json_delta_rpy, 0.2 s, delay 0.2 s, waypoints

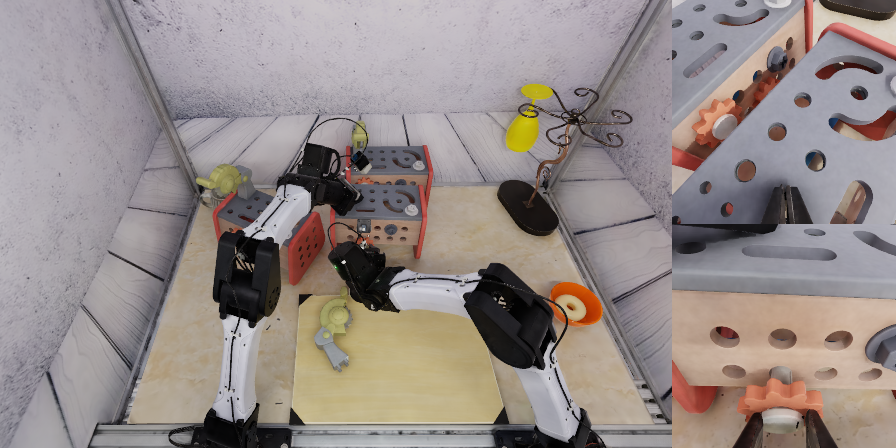R 430 47 94, 90 -5 -44, -5 -100 1, 26. L 543 60 168, 45 -65 -61, -82 -57 0, 0. Camera -125 94 848, 65 2 -76, 1 -100 -2

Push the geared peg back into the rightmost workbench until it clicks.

{"right": {"position": {"x": 13.5, "y": 2.3, "z": -2.6}, "rotation": {"roll": 0.9, "pitch": -1.6, "yaw": -0.1}, "grip": 0.11}, "left": {"position": {"x": -0.7, "y": 2.9, "z": 8.1}, "rotation": {"roll": 0.6, "pitch": 0.2, "yaw": 0.4}}}
